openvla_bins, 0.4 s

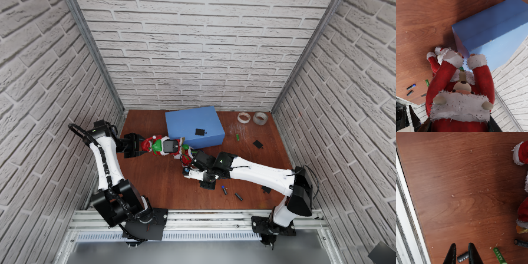R 26 235 763, -26 50 83, 16 -82 55, 15. L -245 66 745, 55 10 83, -9 -98 17, 46. Camera 886, 4 -61 -79

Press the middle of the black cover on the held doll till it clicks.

128 128 128 128 128 128 41 87 123 141 105 108 79 97
